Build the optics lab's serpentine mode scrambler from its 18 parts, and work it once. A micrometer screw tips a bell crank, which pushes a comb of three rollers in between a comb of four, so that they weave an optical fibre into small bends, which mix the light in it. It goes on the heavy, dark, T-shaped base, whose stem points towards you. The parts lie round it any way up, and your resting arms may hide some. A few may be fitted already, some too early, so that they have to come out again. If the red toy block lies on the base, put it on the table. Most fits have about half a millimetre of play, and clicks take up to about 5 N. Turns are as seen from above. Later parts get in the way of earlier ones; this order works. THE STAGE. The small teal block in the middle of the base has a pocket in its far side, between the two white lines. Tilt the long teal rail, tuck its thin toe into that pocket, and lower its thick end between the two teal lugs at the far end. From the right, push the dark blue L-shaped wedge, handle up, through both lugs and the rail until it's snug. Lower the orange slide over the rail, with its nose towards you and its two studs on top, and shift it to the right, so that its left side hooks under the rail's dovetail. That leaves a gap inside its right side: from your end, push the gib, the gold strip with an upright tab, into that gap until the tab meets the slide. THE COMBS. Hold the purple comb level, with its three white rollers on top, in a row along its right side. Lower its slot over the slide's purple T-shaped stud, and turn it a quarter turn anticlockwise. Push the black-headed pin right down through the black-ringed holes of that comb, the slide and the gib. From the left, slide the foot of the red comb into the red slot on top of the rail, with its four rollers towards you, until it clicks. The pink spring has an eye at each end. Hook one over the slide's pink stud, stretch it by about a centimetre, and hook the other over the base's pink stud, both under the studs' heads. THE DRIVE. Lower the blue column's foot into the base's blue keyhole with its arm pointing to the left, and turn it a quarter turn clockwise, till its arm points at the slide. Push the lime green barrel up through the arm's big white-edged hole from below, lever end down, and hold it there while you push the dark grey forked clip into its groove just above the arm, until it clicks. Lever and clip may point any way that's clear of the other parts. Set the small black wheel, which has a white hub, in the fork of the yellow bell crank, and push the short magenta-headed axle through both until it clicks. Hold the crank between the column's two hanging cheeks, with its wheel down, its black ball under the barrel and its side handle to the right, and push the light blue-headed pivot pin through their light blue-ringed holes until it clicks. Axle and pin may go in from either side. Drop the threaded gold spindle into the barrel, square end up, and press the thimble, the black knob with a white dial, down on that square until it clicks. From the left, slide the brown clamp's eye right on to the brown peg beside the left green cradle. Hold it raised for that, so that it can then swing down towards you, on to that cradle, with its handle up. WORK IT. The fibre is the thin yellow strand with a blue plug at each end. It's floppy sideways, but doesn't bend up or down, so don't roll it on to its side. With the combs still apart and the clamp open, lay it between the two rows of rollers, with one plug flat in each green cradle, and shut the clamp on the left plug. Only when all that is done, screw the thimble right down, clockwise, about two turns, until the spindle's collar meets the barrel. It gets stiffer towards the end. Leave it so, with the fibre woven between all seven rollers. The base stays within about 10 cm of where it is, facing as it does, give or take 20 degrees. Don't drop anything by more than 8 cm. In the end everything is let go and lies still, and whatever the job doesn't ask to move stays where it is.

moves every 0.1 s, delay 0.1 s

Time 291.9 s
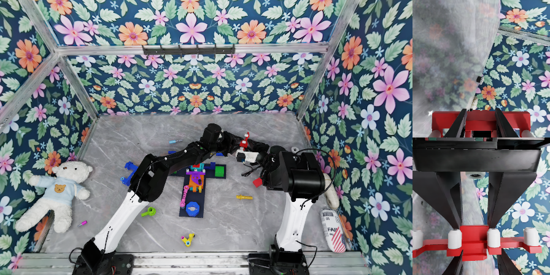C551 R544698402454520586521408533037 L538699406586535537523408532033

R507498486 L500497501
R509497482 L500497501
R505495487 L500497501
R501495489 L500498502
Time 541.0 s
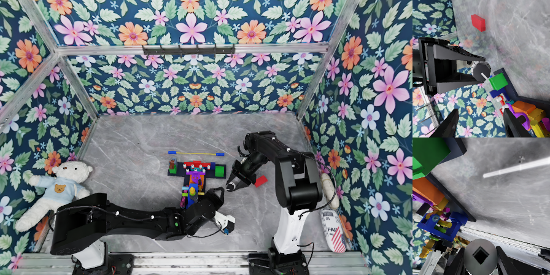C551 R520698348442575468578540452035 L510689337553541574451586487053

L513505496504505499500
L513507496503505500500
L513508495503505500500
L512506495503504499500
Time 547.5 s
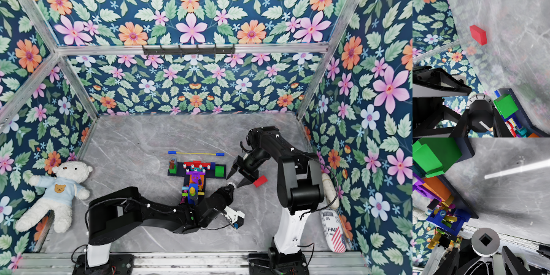C551 R522692350442576470578541452050 L521697344557539572450586493027

R512494501
R511495500
R511496500497499499500
R511496501497499499500
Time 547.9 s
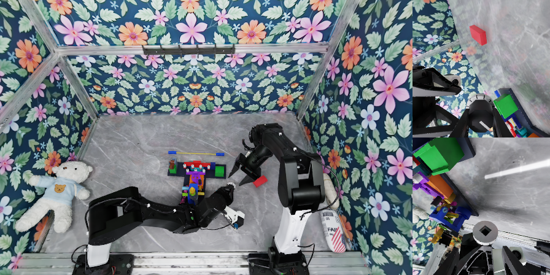C551 R524689351442576471577541452050 L521697344557539572450586492027

R509499500497499499500
R507502499497499499500
R506504498497498499500
R506505498497499499500
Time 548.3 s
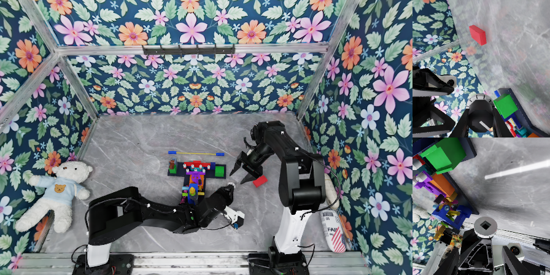C551 R525688352442576471578542452050 L521697344557540572450586492027

R505505499497499499500
R505505499497499499500
R505505499497499499500
R503504499
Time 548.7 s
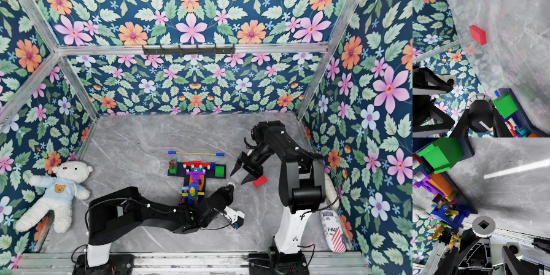C551 R526688352442576470578541453050 L521697344557540572450586492027

R502503499
hold
hold
hold
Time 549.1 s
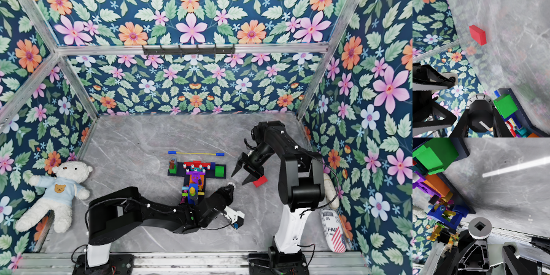C551 R526689351443576468579539452050 L521697344557540572450586492027

R507495497507499497500 L494488499494496499490
R515491493513498494500 L489477499489492499490
R522487490520497491500 L483467499483488497490
R525483489525496490500 L480462498479485495490
R526484492527496490500 L474472498476483497490
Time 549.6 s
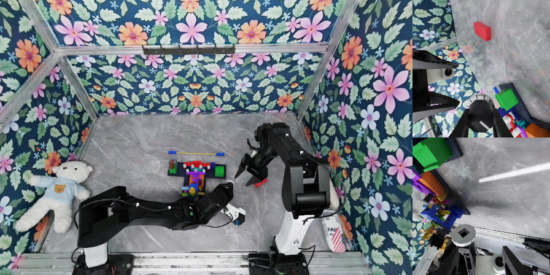C551 R532686348449583477582540459050 L520686344553545571454586479027

R526489494527495489500 L470487497473483500490
R527492495526495489500 L466497495472483503490
R526492496526495489500 L465499492471483503490
R527491497527495488500 L465497490472483502490
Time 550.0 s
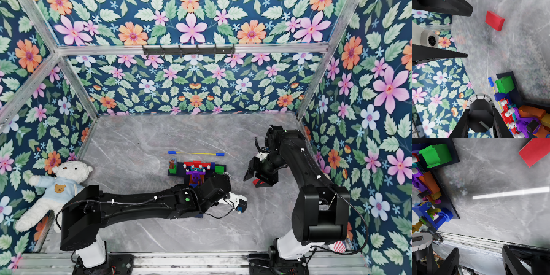C551 R539681344458591496588539471050 L514677345543560567462580453027

R526491497528495488500 L465494490472482501490
R526491498528495488500 L465495489472482501490
R526492499528495488500 L465496489472482500490
R526492500527495488500 L465499488472482501490
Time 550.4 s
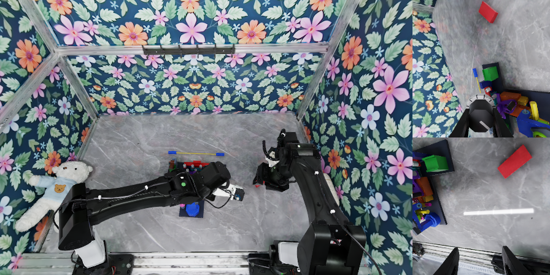C551 R547678340468593517592535484050 L507672345535574557473567430027

R526492500527495487500 L466502487472483501490
R526492501527494487500 L468503486472483501490
R525492502527494487500 L469507486472483501490
R517494505521495491500 L470510485472483501490
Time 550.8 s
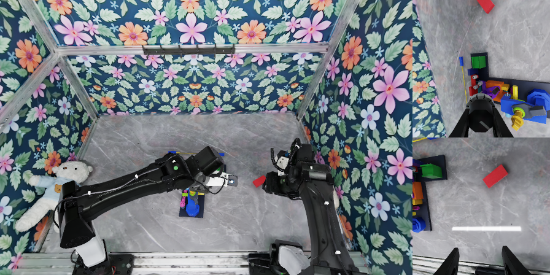C551 R555676336478591536596526493050 L499667345529585544488549414027

R509495508514496494500 L471514485471483502490
R503497511509496497500 L472517485471484502490
R501498511507498498500 L474519485470484502490
R501498510507499499500 L476523485471485502490
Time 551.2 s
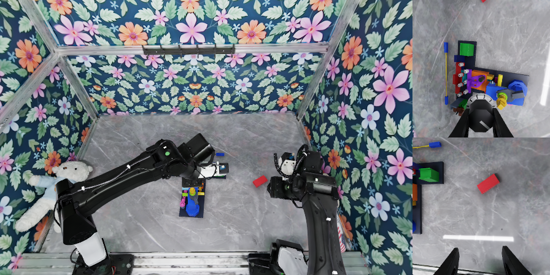C551 R557676335480589541597523498050 L491667344526592528504528404027

R501498510507499499500 L480524485474486502490
R500498508506500499500 L484523485477489502490
R500497506505500499500 L490519486483493502490
R500497504503500500500 L493520488487496502490
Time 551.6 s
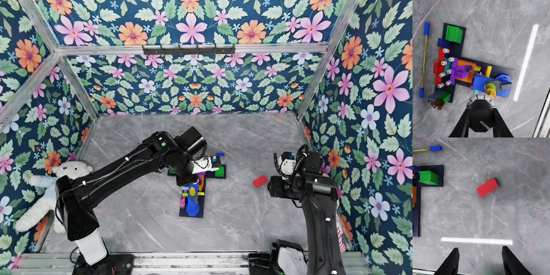C551 R557676337481587545598522499050 L486670343525596514516510402027

R500498502 L495522489491498503490
L495524491492498504490
L496523493493498503490
L497520495495498502490
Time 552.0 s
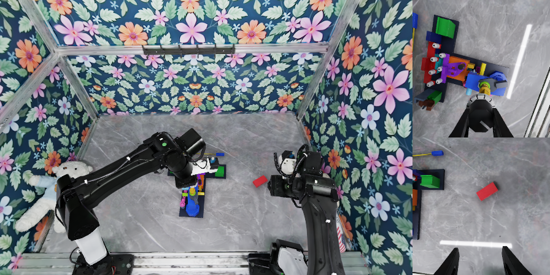C551 R558675338481587546598521500050 L486673342524597510517506402026

L497520495495498502490
L497516496496499502490
L498512497496499502490
L497510496496499502490
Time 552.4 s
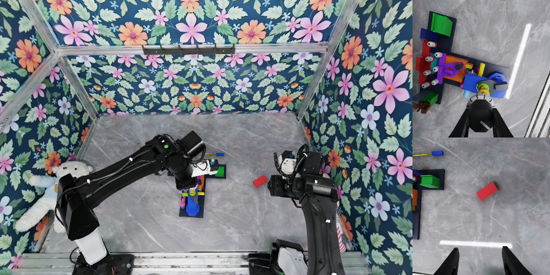C551 R558675338481587546598521500050 L486675342524597509518505402026

L497510496496499502490
L497510496496499502490
L497510496496499502490
L497510496496499502490
L497508496497499502490
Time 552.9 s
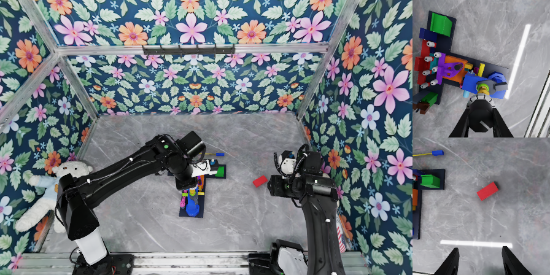C551 R557675338481587546598522500050 L485676341523597508518503402026

L498506498
L499504499
L499502499
hold
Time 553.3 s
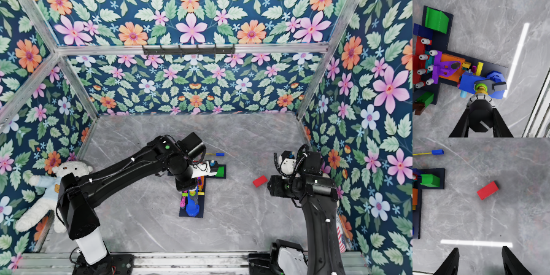C551 R557675338481587546598522500050 L485678341522597506519502402026

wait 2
L500502498
L500503497500501500490
L500504498
L502503499
L504500500
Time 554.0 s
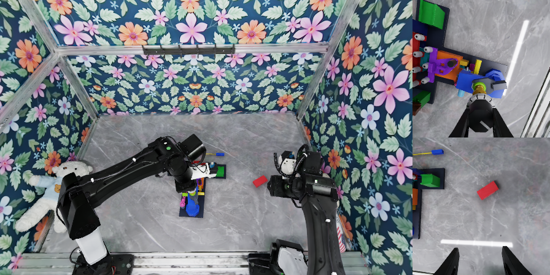C551 R557675338481587546598522500050 L484680340520598505519501402026

L504499501502501498490
L503500500
L502500499
L501501499
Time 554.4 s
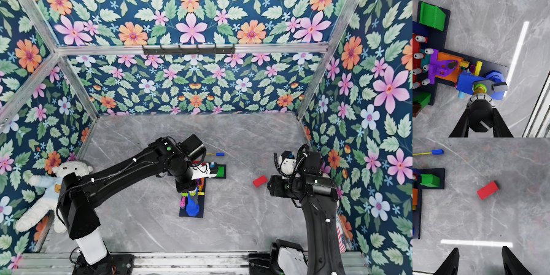C551 R557675338481587546598522500050 L485680340521598506519501402026

L501502499
L501502499
L501503499
L501503499
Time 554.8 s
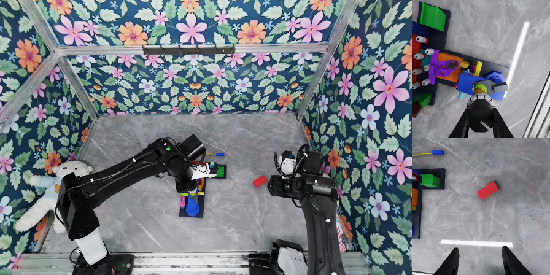C551 R557675338481587546598522500050 L485680340522597506519502402026

L501504499
L501505499
L501505499
L501505499
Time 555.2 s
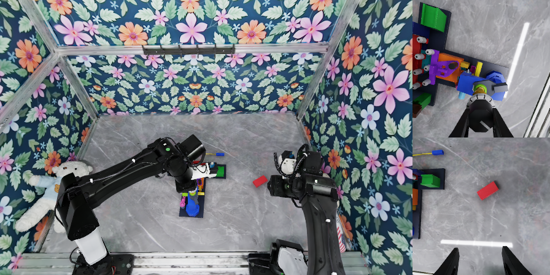C551 R557675338481587546598522500050 L485680340522597506519502402027

L501505499
L501505499
L501505499
L499508499
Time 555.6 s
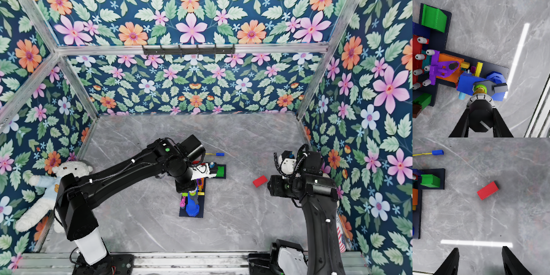C551 R557675338481587546598522500050 L485680340523597507519502402027

L498510500499500502490
L497513499499500503490
L496515498498500504490
L496518498497501505490
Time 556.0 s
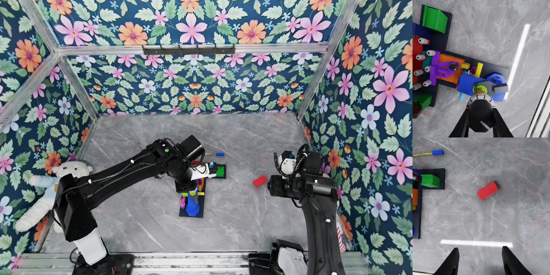C551 R557675338481587546598522500050 L485680340524597508519503402027

L495521498497501505490
L494523497497500506490
L493526497496500506490
L493525497496500507490
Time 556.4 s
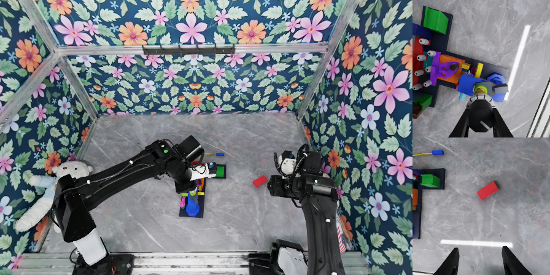C551 R557675338481587546598522500050 L485680340525596508519504402027

L494525497495500507490
L496521498496501506490
L499517500498501504490
L499517500498501504490
L499517500497500504490
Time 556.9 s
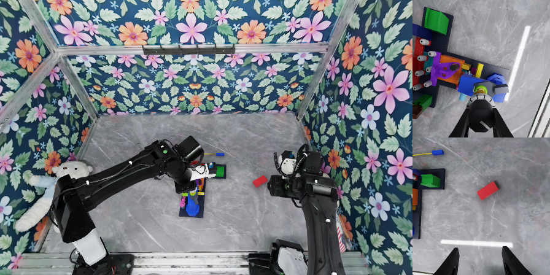C551 R557675338481587546598522500050 L485680340526596509519504402027

L498517499497500504490
L498517499497500504490
L498517499497501505490
L498517499497501505490
L498517499497501505490
L498517499497500504490
L498517499497500504490
L498517499497500505490
L498517499497501505490
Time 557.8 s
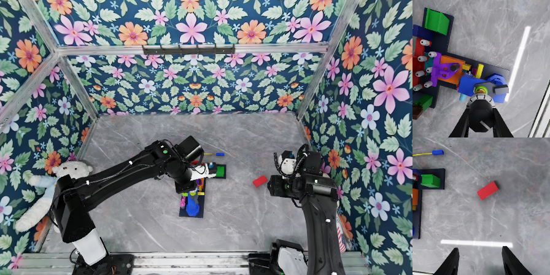C551 R557675338481587546598522500050 L485681340525597508519503402027

L498512500498501504490
hold
L498501499
L498501499
L498501499
L498501499
L498501499
hold
L499501500500500501533
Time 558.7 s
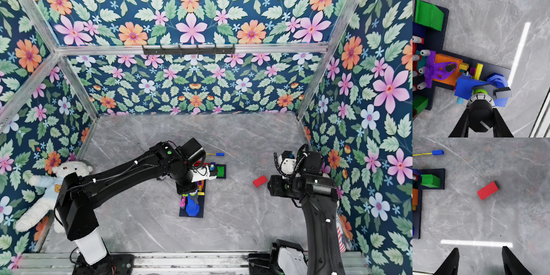C551 R557675338481587546598522500050 L485684340523597507519502402027

L500501501500500500533
L500499501501500499522
L503491502503500497500
L504488503503500496500
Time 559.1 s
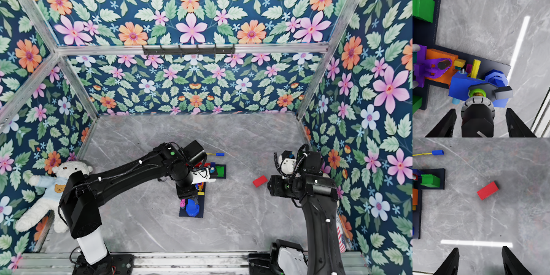C551 R557675338481587546598522500050 L483688339518598503519500402059

L504488503503500496500
L504488504503499496500
L504488503503500496500
L504490503503500497500
L503494502
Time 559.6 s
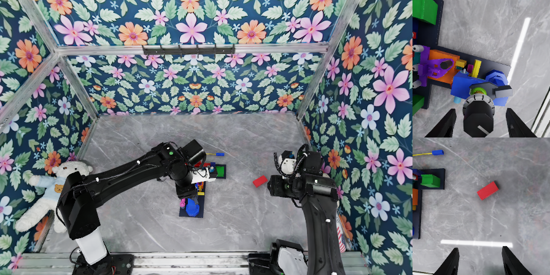C551 R557675338481587546598522500050 L484685340520598505519501402059

L502493502
L500492501500500499500
L499490500
L496490497
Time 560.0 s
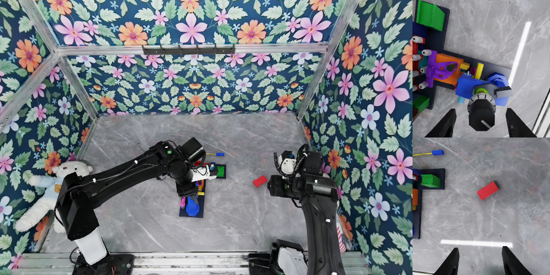C551 R557675338481587546598522500050 L485683341523597507519503402059

L494487496
L492485495
L490476496499498500500
L486470497500496500500
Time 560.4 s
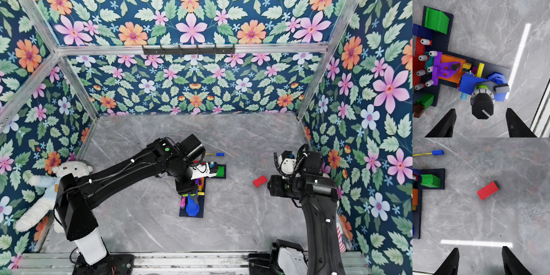C551 R557675338481587546598522500050 L485678341524597508519504402059

L482471502502490498500
L479476507505484496500
L478488510506479495500
L479497513506476494500
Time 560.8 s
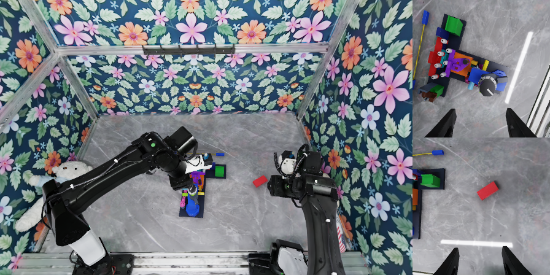C551 R557675338481587546598522500050 L480667342529594517529509405059

L483505517507475493500
L487508521508474492500
L488509523509474491500
L489509524510474490500
